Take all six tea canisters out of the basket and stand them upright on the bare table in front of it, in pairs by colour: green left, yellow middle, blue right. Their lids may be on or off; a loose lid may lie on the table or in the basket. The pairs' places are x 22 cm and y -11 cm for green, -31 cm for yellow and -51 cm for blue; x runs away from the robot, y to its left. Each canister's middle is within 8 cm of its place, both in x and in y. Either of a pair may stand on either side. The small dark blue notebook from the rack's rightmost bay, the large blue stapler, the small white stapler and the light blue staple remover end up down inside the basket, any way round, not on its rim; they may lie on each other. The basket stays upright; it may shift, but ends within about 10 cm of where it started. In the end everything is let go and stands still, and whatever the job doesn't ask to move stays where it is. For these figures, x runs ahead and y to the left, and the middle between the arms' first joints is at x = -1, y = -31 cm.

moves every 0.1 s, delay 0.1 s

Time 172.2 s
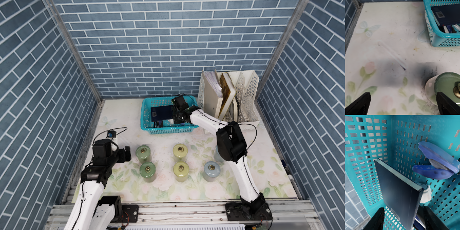C551 R499700417475577559517563424055 L429685351499566575600500502089

R503497499496501500500
R502495500
R500493503
R499491504501501503500
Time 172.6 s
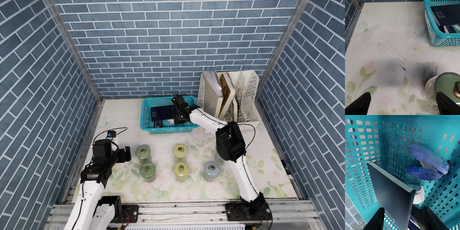C551 R501702415477581554519558421055 L429685351499566575600500502089

R499490505502501503500
R498489506502501504500
R498490506502501503500
R498492504502501503500
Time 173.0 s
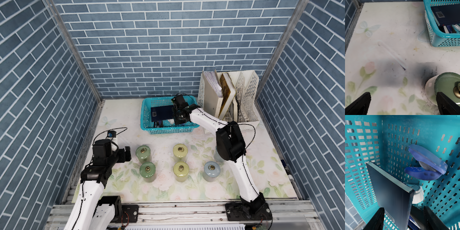C551 R501701415477581554518558421055 L429685351499566575600500502089

R498495502
hold
hold
R500494500
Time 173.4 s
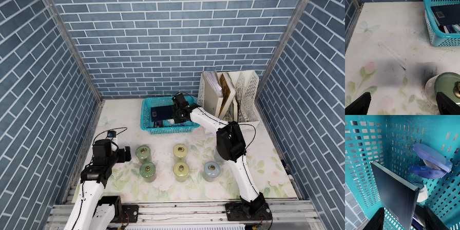C551 R500700416476580555517559421055 L429685351499566575600500502089

R501490498
R500479495
R499468491
R501453483502495496500
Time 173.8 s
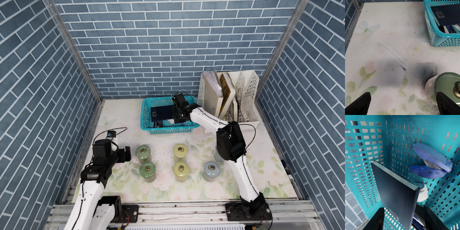C551 R500699416476580555516559421055 L429685351499566575600500502089

R505441477505492492500
R508433467507487487509
R510428463510484484509
R514433463510482481514
